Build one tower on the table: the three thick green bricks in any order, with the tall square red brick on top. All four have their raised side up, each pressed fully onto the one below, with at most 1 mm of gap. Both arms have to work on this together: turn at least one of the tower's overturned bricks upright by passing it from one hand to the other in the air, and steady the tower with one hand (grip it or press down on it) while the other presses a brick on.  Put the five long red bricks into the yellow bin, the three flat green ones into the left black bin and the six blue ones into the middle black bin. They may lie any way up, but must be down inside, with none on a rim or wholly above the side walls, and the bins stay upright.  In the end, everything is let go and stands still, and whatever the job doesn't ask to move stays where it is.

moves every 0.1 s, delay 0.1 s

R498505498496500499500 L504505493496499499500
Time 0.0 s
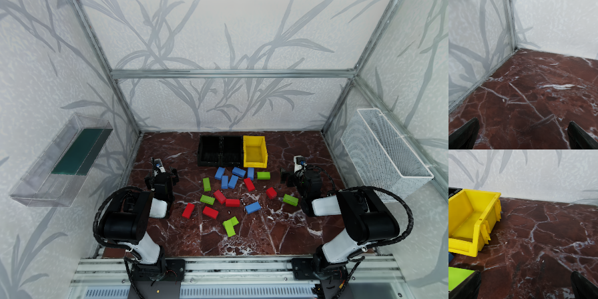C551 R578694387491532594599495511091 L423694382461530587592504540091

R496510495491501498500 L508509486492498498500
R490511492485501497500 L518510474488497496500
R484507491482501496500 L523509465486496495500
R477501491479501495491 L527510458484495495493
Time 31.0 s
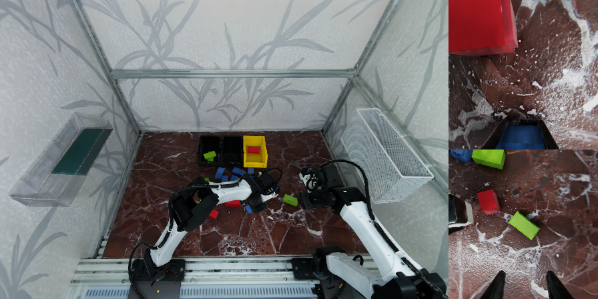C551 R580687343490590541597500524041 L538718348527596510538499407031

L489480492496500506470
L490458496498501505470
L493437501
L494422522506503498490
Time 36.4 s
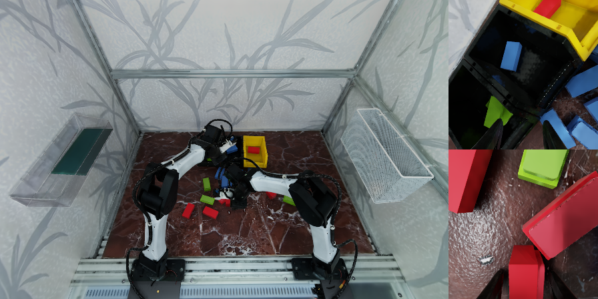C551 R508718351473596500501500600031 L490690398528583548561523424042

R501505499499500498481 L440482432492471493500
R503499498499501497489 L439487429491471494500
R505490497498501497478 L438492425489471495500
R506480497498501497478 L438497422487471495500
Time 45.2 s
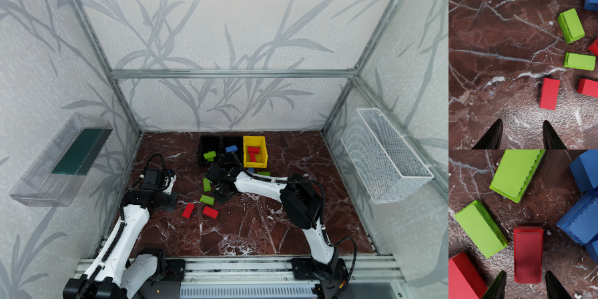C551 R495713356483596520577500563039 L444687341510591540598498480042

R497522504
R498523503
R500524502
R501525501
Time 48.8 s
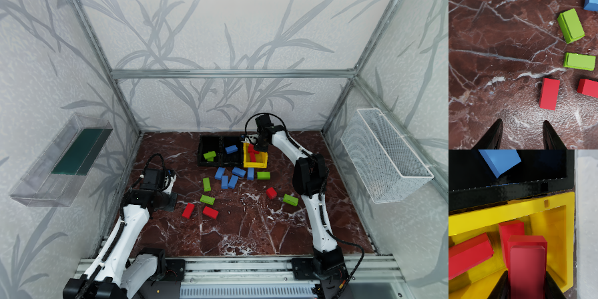C551 R543701428489587548518455587031 L444687341510591540598498480042

R495516502498498502490
R495516502
R495516502
R496513502
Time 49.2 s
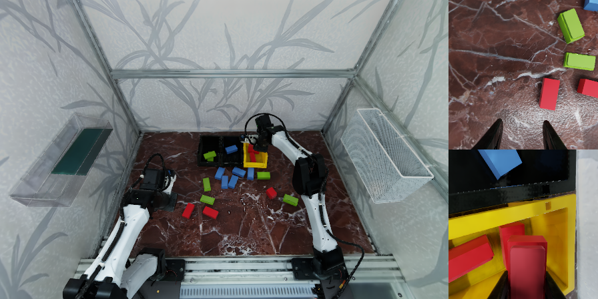C551 R543705428488588546518456588031 L444687341510591540598498480042

R497507502
R498499503
R499494503
R500494503
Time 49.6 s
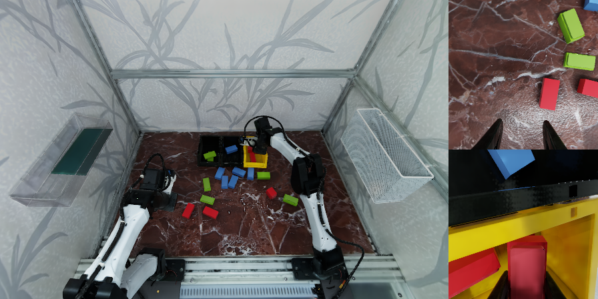C551 R542707428486588545517458589031 L444687341510591540598498480042

R500495502
R501496501
R501497501
hold
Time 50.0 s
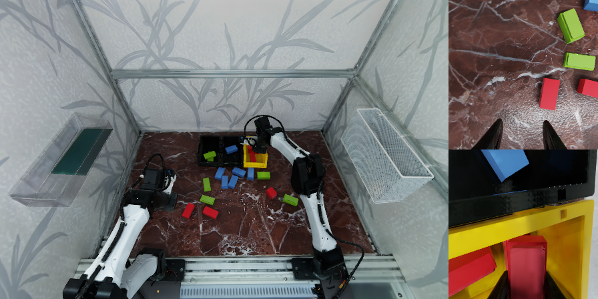C551 R542706429486588546518457588031 L444687341510591540598498480042

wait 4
R500500498500500500514
R501500497499500499510
R501491496498501499509
R501483494
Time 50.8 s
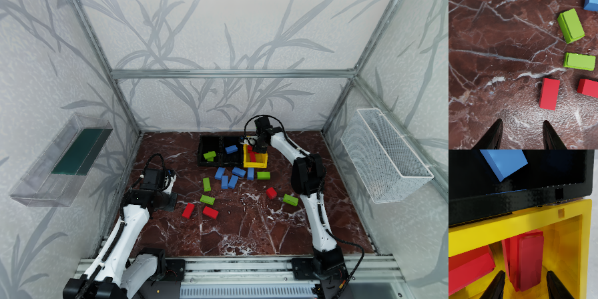C551 R542704429486588546518457588041 L444687341510591540598498480042

R498466491499502502500
R495458486499504505500
R489466473498507509500
R482469464500509514500
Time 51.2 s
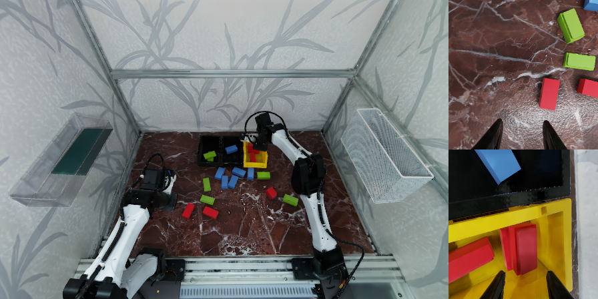C551 R542698425485588544523459588041 L444687341510591540598498480042

R475480449499511518500
R467490443499513521500
R464497439498514523500
R463500437497515524500
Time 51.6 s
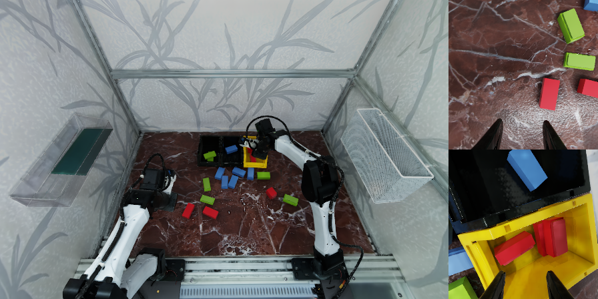C551 R535699403477589540537470588041 L444687341510591540598498480042

R466498443497514522500
R469497449498513521500
R478500470500510515500
R487507484501506510500
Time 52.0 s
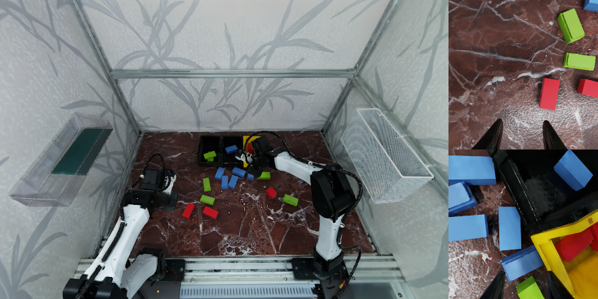C551 R528702387469587538548480585041 L444687341510591540598498480042

R492506496501504506500
R496506498501503504500
R496503498501502503500
R497503497
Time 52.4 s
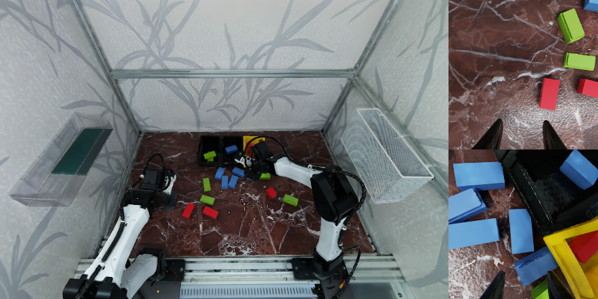C551 R527703387467585540552481583041 L444687341510591540598498480042

R498503496
R498503495
R498503495
R498503495
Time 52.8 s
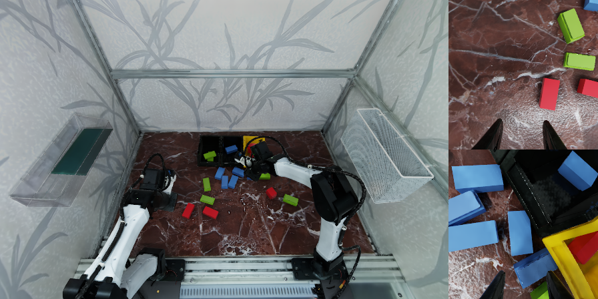C551 R527704387467585540552481583041 L444687341510591540598498480042

R498501495
R498499497
R498498499
R499496500
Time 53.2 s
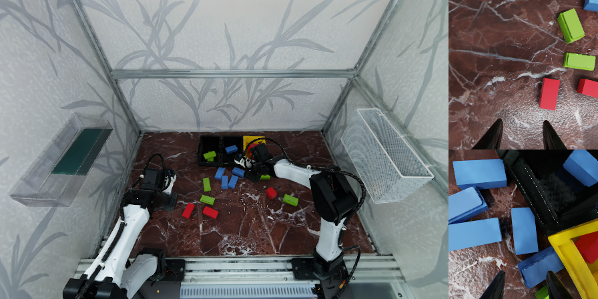C551 R527705386466585540553482583041 L444687341510591540598498480042

R499496501
R499496501
R499496500
R500497500
R500498500
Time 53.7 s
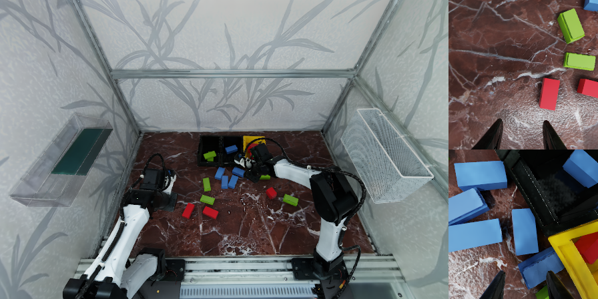C551 R527705386466585540553482583041 L444687341510591540598498480042

hold
hold
hold
R501501501499507500500
R501501501498515500500
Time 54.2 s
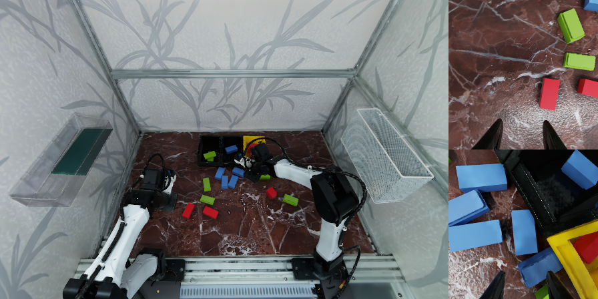C551 R527704386466585541553482583041 L444687341510591540598498480042

R499501501498527500505
R499500502498537500505
R497499502499545501509
R498499504501551501507
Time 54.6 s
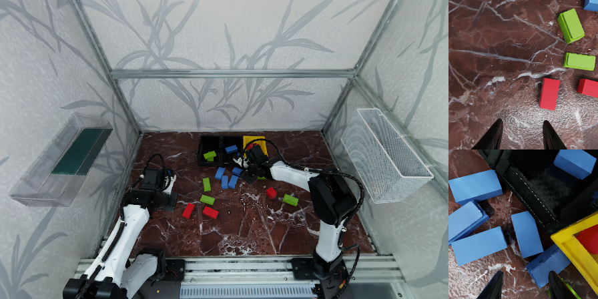C551 R523703384475585546573485567048 L444687341510591540598498480042

R500502505503554502510
R502509504503555501507
R506513501505555501510
R507511501508555502507
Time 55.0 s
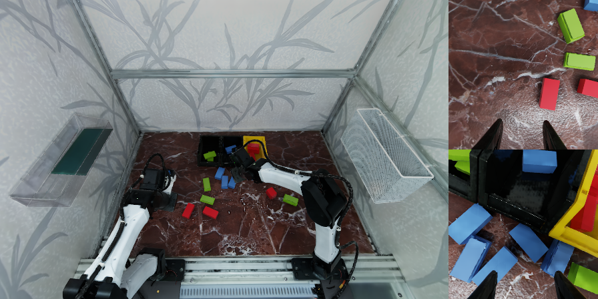C551 R516701385496582557597490520062 L444687341510591540598498480042

R507509500511554502510
R506507500514553502506
R506507501515547502508
R506509500514541501505
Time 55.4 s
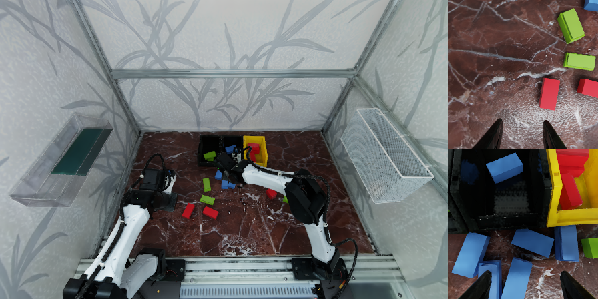C551 R511701385516576563597500475073 L444687341510591540598498480042

R510516501510528498500
R512523502507518495500
R516524500503510492500
R515522500502506491500
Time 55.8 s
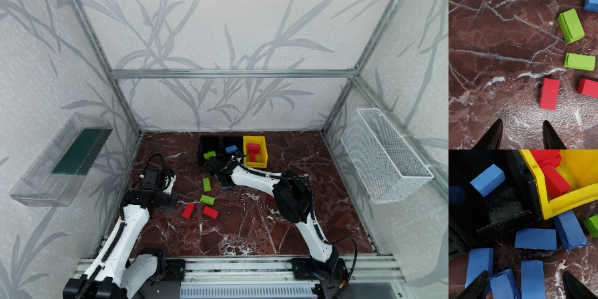C551 R511704385524573564591506459074 L444687341510591540598498480042

R513517500501504491500
R513515500501503491500
R512515500500502491500
R512515500500502490500
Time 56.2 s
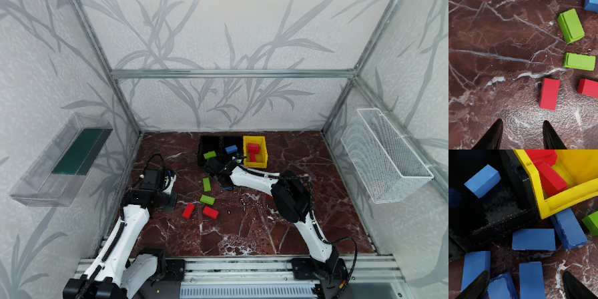C551 R511704385525573564590507457074 L444687341510591540598498480042

R512515500500501490500
R512515500500501490500
R510513499500501492500
R508507499500501494500
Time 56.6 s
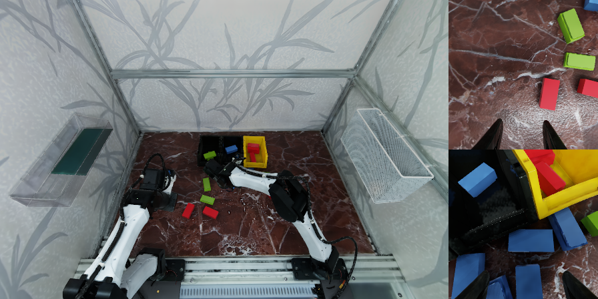C551 R513708385530571564590502456074 L444687341510591540598498480042

R506502499500500496500
R503500499
hold
hold
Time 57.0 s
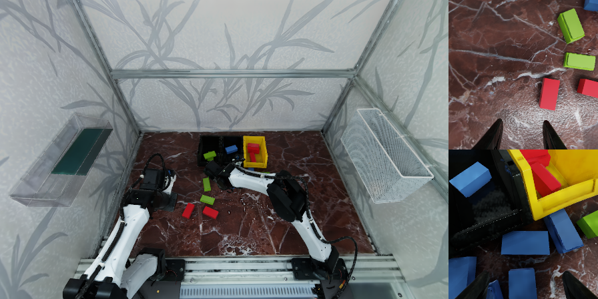C551 R514708385532570564590500456074 L444687341510591540598498480042

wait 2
R500504505
R500509511500499501500
R503517518
R505524523
R508523523
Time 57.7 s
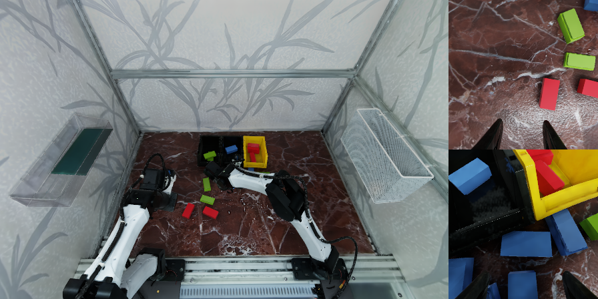C551 R515713388532570564590498457074 L444687341510591540598498480042

R507519519
R502513514500500503500
R498511510500500504500
R497513508500500504500
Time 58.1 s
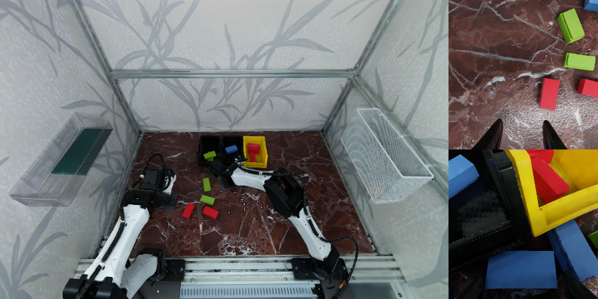C551 R518716392533569564590498456074 L444687341510591540598498480042

R497515506499499503500
R498517505
R499520503
R501520501497499501478
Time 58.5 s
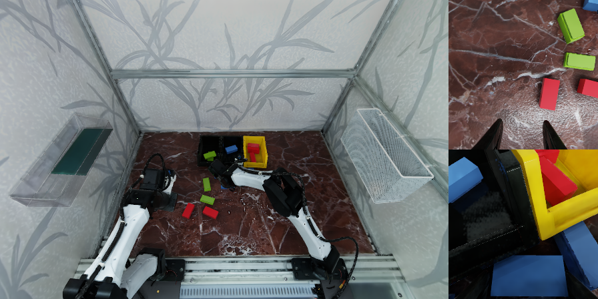C551 R517717394532568566590501456074 L444687341510591540598498480042

R502519498496499500478
R503509495495499499487
R502500494495500500489
R502500487495500500460
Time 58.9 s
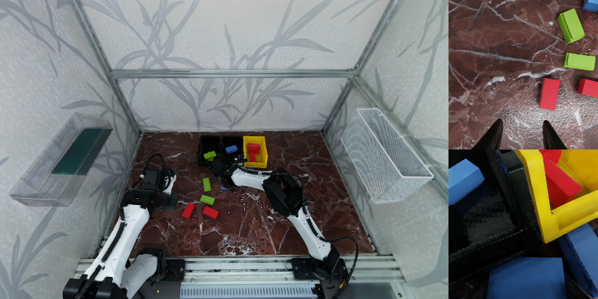C551 R517717394532568566590501456063 L444687341510591540598498480042

R503499480495500500460
R505485479494500499460
R506471479493499498490
R503447486493498498490
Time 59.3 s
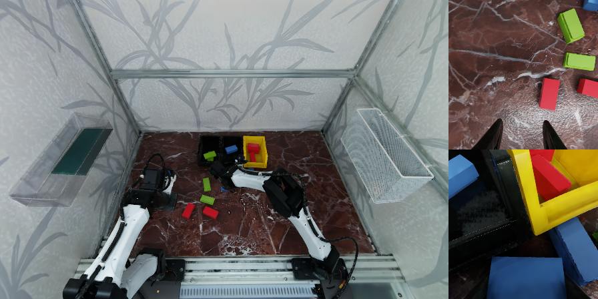C551 R519716390535569564590496456063 L444687341510591540598498480042

R500424493495497501490
R490408506494487502490
R486404513491477502490
R486432519486464498490
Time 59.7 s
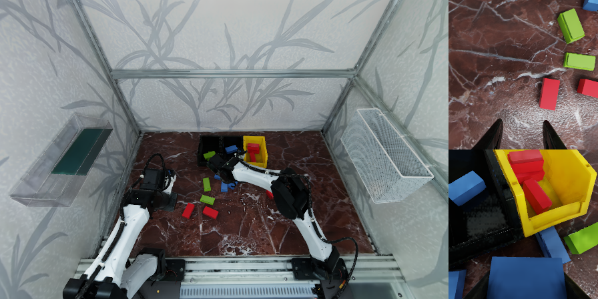C551 R516696390531572563593491465063 L444687341510591540598498480042

R488463523483456495490
R491490524483451492490
R485498525484447493490
R478497527489444496490
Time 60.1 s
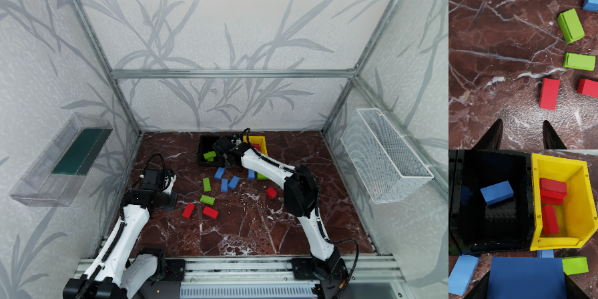C551 R517691397512582555597478512063 L444687341510591540598498480042

R474496528492443498490
R473499530495442499490
R473502530497441500490
R474503529499441501490
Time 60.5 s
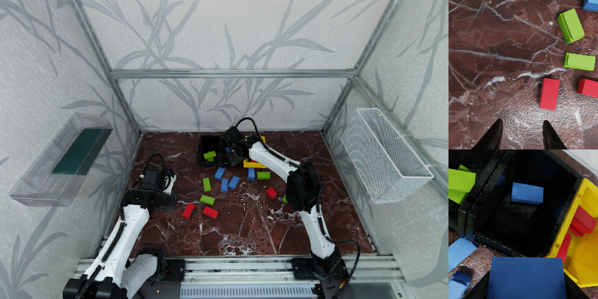C551 R515693404493587548580476555063 L444687341510591540598498480042

R474501528502441503490
R475499528505442505490
R476497526507444506490
R479505523508454506490
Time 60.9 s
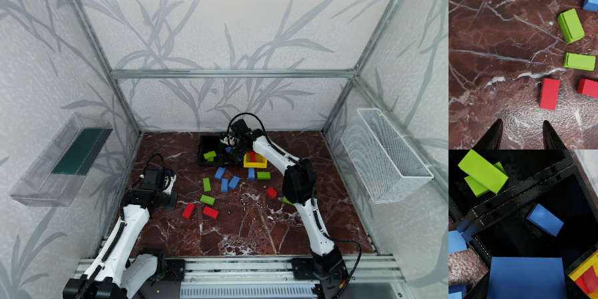C551 R512697415470587539539474588063 L444687341510591540598498480042

R481513518508463506490
R485519509505476506490
R486517507504485507490
R487508506503491508490
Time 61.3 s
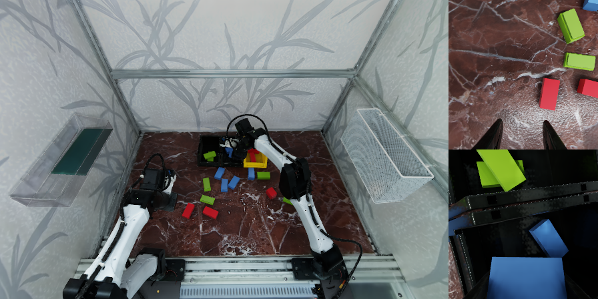C551 R511705417464587533520473594063 L444687341510591540598498480042

R488503505502494508490
R489498505502496508490
R490497505502496508490
R490496504502497507490
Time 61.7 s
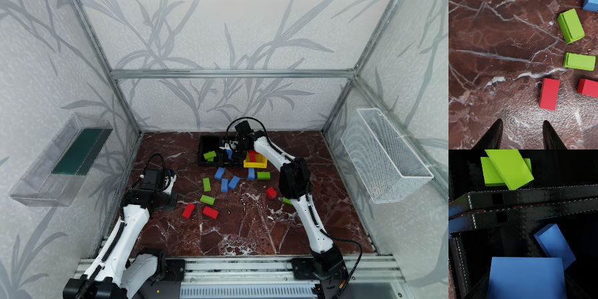C551 R511708417463587532517472595063 L444687341510591540598498480042

R490493504502497507490
R490492505502497507490
R492492505502497507490
R492493504501498506490
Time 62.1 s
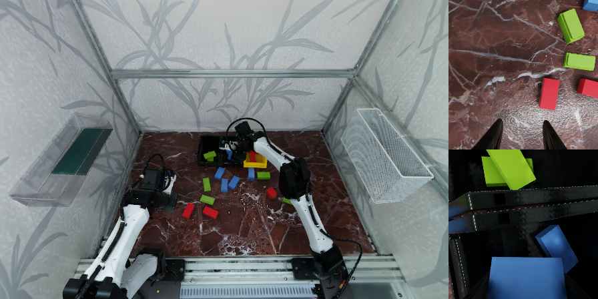C551 R509707417460586532517472595063 L444687341510591540598498480042

R493494503501498505490
R496496502501499503490
R499497502
R501498502
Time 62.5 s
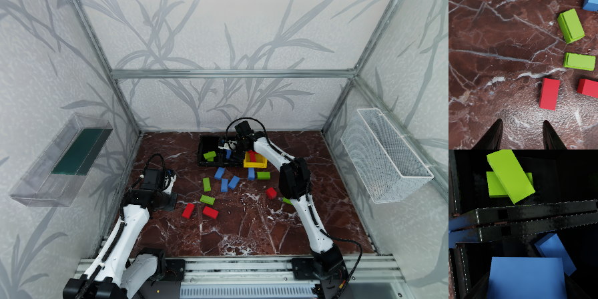C551 R508706417456584532516472595063 L444687341510591540598498480042

hold
hold
hold
hold
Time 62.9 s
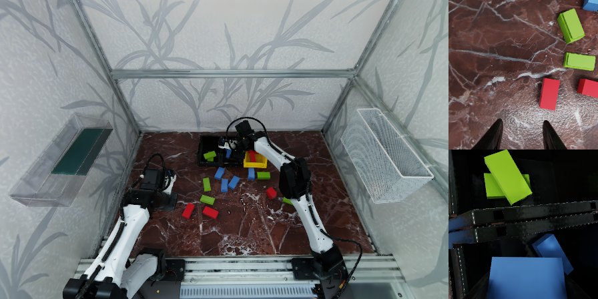C551 R508706418456584533516472594063 L444687341510591540598498480042

hold
R501500498499500499514
R501501498499500499510
R504492495498500499509
R506483492497500498500
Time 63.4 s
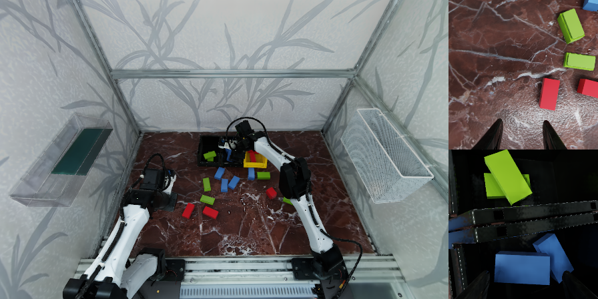C551 R508706417456584532516473595073 L444687341510591540598498480042

R507461487497502499500
R506437485499503500500
R497438465498506500495
R488442447497509500495
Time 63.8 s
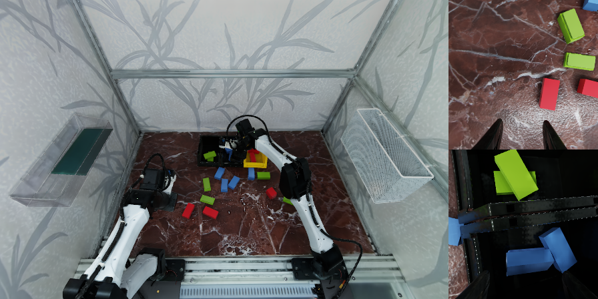C551 R510699414458586529517476596071 L444687341510591540598498480042

R480464427494511499493
R471485420492511499495
R472502421491512498493
R476507426491514497500
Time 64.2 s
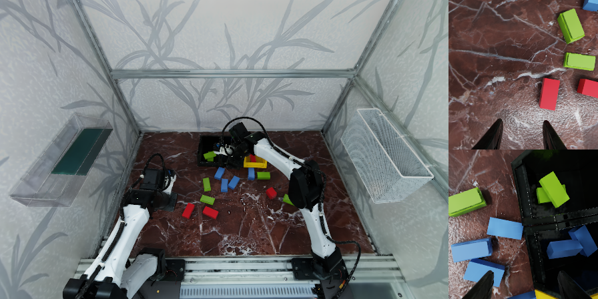C551 R502694387463590522521486597063 L444687341510591540598498480042

R478504430492516497494
R476498431493517498500
R475496430494516498493
R476497428494516498495
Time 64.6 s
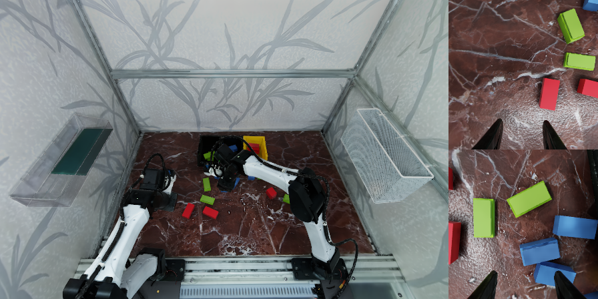C551 R493701358472595513530496595054 L444687341510591540598498480042

R478499433494515498494
R481499438495514498500
R487503460497511499500
R494507479499508499500
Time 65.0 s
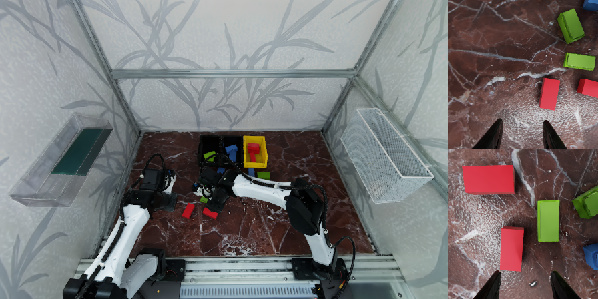C551 R485704339475596508536501593050 L444687341510591540598498480042

R500506494501506500500
R502505503502505500500
R502502503502503500500
R500498504502503500500
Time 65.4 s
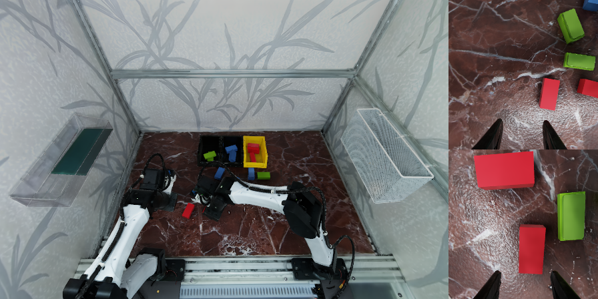C551 R486706336476597508538502592050 L444687341510591540598498480042

R500497503502502500500
R501497503
R501497503
R501498503
R501497503
R500497502
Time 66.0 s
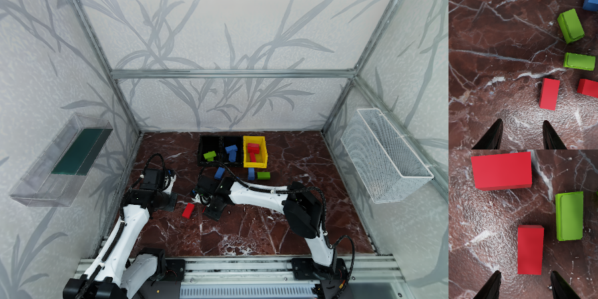C551 R486706337477597509540501592050 L444687341510591540598498480042

R500498501
R500498500
R499498500
R499498500
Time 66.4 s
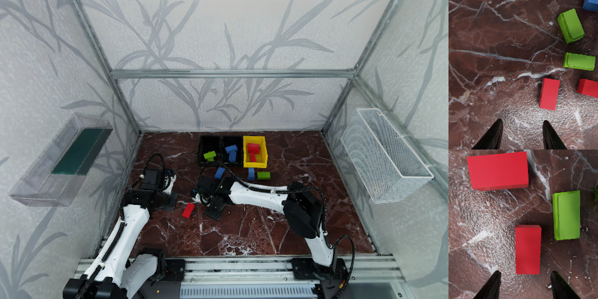C551 R486706337476597510540500592050 L444687341510591540598498480042

R499498500
R499498500
R499498500
R500498500
R500498500
R499498500
R497504502
R494510505501500502500
R491521506
R490531506
R494536504
R499539502498500496500
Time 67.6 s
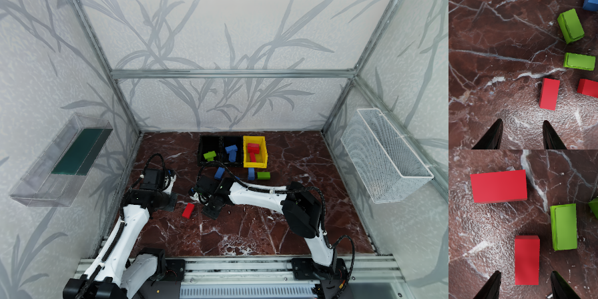C551 R482708339472595512540500592050 L444687341510591540598498480042

R502535500498500496500
R502529500498500497500
R503528500498500497500
R503528499498500497500
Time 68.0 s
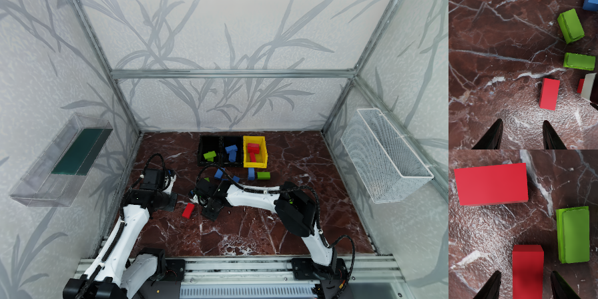C551 R481713339472595512540500592050 L444687341510591540598498480042

R505530499498500496500
R505530498498500496500
R506528498498500496470
R507525497497500495470
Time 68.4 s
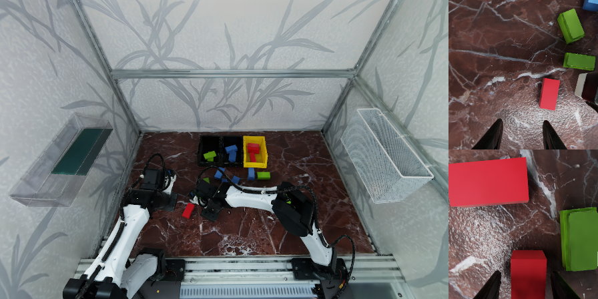C551 R481716339472595512540500592034 L444687341510591540598498480042

R508514497497500495484
R509506496497500494489
R510496496497500494470
R510485496497499494470
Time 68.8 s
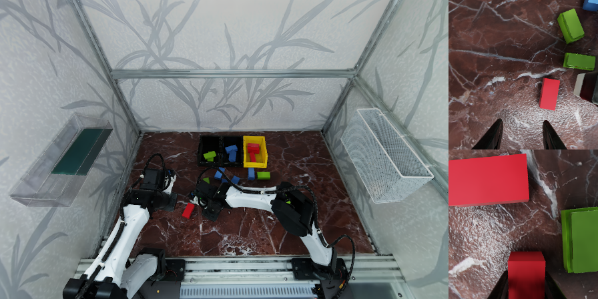C551 R482716339475596511540500592031 L444687341510591540598498480042

R515471510500497495470
R520458523502495497490
R534457544505493498490 L499500501
R545462559507492498490 L499500501501500501500
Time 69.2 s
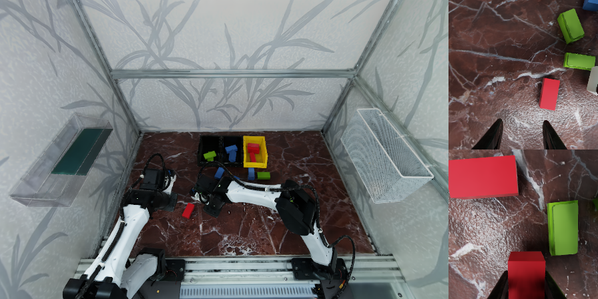C551 R486707345476596512539498592031 L444687341510591540598498480042

R552472564508490497490 L508502506500506504504
R552478563507488496490 L516504512499512507500
R549479560507487495490 L534509522495526513512
R547476560508486496490 L545509532494536517509
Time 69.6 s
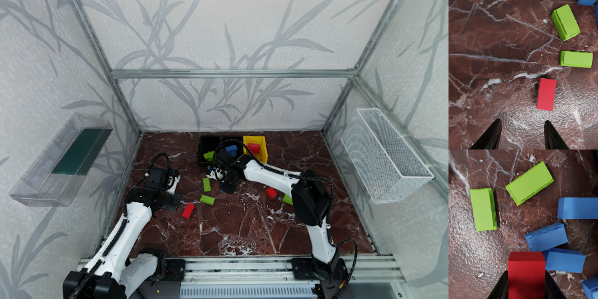C551 R504699369477595520536490593031 L449689342510593535595502469048

R546477560507486496490 L557510538492545519514
R547482559506486495490 L560512540492550520510
R546487558504487495490 L561514538490553518516
R546496557502487494490 L560516534487555517510
